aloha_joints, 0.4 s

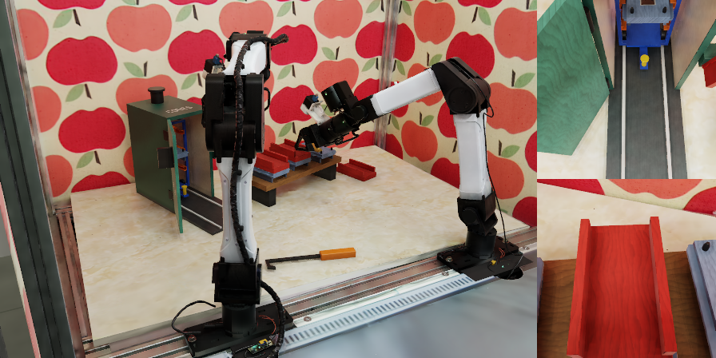R joints 24 103 72 -5 6 4, 480 -113 158, 79 22 -58, 27 -96 0, 84. L joints -30 93 103 -67 -33 -40, 376 193 296, 66 25 -71, 34 -94 -1, 79. Camera -699 577 632, 83 -40 -40, -43 -90 0
[-0.525, 1.619, 1.799, -1.178, -0.578, -0.690, 0.85, 0.412, 1.791, 1.259, -0.085, 0.104, 0.077, 0.90]

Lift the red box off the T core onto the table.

[-0.525, 1.618, 1.793, -1.169, -0.572, -0.694, 0.84, 0.405, 1.889, 1.352, -0.071, 0.101, 0.069, 0.91]
